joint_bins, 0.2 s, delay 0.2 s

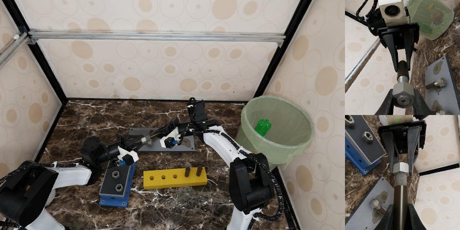R joints 19 104 80 -23 -59 -103, 372 -22 209, 5 93 -37, 50 30 81, 21. L joints -21 96 35 63 43 62, 344 47 201, 43 -90 3, -39 -22 -89, 26. Camera -99 -63 881, 65 -2 -76, 1 -100 3

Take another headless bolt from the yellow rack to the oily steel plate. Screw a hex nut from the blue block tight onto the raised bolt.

129 127 123 140 130 127 29 129 131 126 135 128 109 42
